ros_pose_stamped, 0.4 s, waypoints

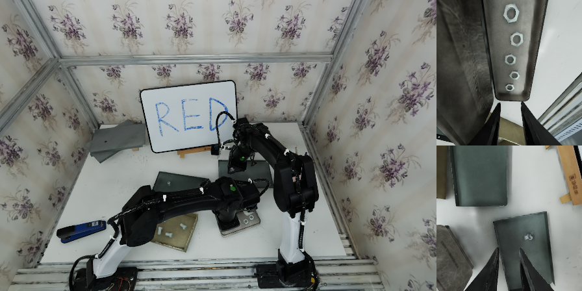R 375 -130 106, 5 36 -93, 98 -18 -1, 28. L 169 -99 55, 6 3 -100, -95 -31 -7, 28. Camera -146 -66 863, 65 -2 -76, -2 -100 0
right_pose: {position: {x: 0.3753, y: -0.1305, z: 0.1057}, orientation: {x: -0.754, y: -0.630, z: -0.138, w: 0.125}}
right_gripper: {position: 0.0275}
left_pose: {position: {x: 0.1692, y: -0.0994, z: 0.0555}, orientation: {x: -0.808, y: 0.589, z: -0.015, w: 0.031}}
left_gripper: {position: 0.0277}

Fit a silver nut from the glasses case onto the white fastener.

right_pose: {position: {x: 0.3752, y: -0.1305, z: 0.1052}, orientation: {x: -0.754, y: -0.630, z: -0.138, w: 0.125}}
right_gripper: {position: 0.0282}
left_pose: {position: {x: 0.1752, y: -0.1032, z: 0.0337}, orientation: {x: -0.808, y: 0.588, z: -0.024, w: 0.028}}
left_gripper: {position: 0.0267}
